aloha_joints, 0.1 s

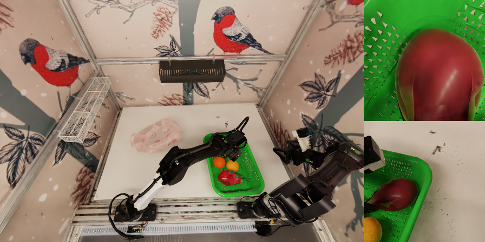R joints -62 71 70 -86 -58 -81, 215 -398 269, 74 40 -54, 42 -90 -10, 92. L joints -63 138 122 -41 -12 -7, 307 -207 98, 43 -35 -83, -76 -64 -12, 93. Camera -110 65 880, 63 0 -78, -2 -100 -2
[-1.092, 2.407, 2.127, -0.722, -0.214, -0.120, 0.99, -1.074, 1.248, 1.214, -1.499, -1.007, -1.422, 0.98]

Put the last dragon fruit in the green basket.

[-1.088, 2.232, 2.084, -0.774, -0.217, -0.144, 1.00, -1.074, 1.248, 1.214, -1.499, -1.007, -1.422, 0.99]
